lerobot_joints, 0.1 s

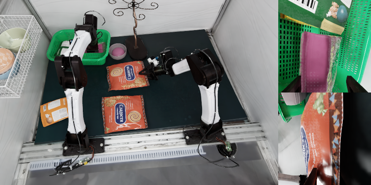R joints 19 126 65 17 -56 54, 394 -19 30, 10 91 -40, -9 -39 -92, 27. L joints -8 138 129 -51 -18 -100, 582 274 113, 51 23 -83, 85 4 53, 73. Camera -158 37 830, 47 -3 -88, -8 -100 -1
{"right_j1.pos": 18.9, "right_j2.pos": 126.2, "right_j3.pos": 65.0, "right_j4.pos": 16.9, "right_j5.pos": -55.6, "right_j6.pos": 53.9, "right_grip.pos": 29, "left_j1.pos": -8.2, "left_j2.pos": 138.1, "left_j3.pos": 128.7, "left_j4.pos": -51.5, "left_j5.pos": -18.1, "left_j6.pos": -99.6, "left_grip.pos": 79}

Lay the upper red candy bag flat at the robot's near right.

{"right_j1.pos": 19.6, "right_j2.pos": 128.8, "right_j3.pos": 65.9, "right_j4.pos": 20.4, "right_j5.pos": -55.3, "right_j6.pos": 54.1, "right_grip.pos": 0, "left_j1.pos": -9.1, "left_j2.pos": 138.7, "left_j3.pos": 130.7, "left_j4.pos": -56.8, "left_j5.pos": -19.2, "left_j6.pos": -100.5, "left_grip.pos": 80}
